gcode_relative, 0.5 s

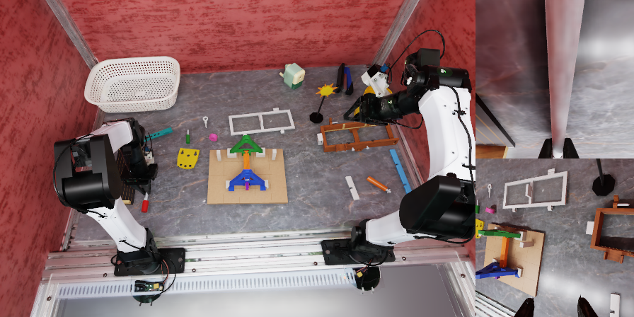R 309 -287 242, 37 44 -82, 10 -90 -43, 32. L 220 337 22, -34 1 -94, -2 -100 0, 8. Camera -133 34 831, 49 0 -87, -5 -100 -2

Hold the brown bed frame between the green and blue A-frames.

T1 G91 G1 X0.0 Y0.0 Z0.0 A0.0 B0.0 C0.0 S32.9
T2 G91 G1 X-7.5 Y-26.4 Z19.5 A-0.2 B-0.8 C11.5 S0.0
